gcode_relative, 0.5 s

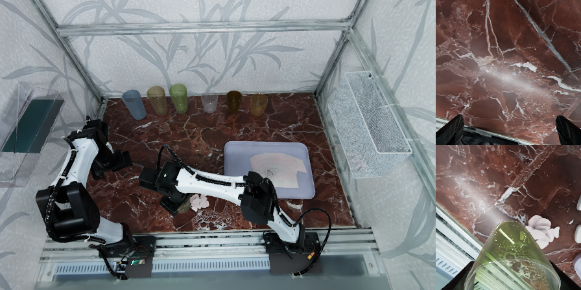R 135 102 116, 3 2 -100, 78 -62 1, 72. L 256 352 125, -1 0 -100, 43 -90 0, 94. Camera -132 -36 963, 51 0 -86, -2 -100 -1

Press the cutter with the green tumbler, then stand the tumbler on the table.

T1 G91 G1 X25.4 Y-58.0 Z-0.6 A0.1 B-0.1 C-0.2 S51.5
T2 G91 G1 X0.0 Y0.0 Z0.0 A0.0 B0.0 C0.0 S95.0
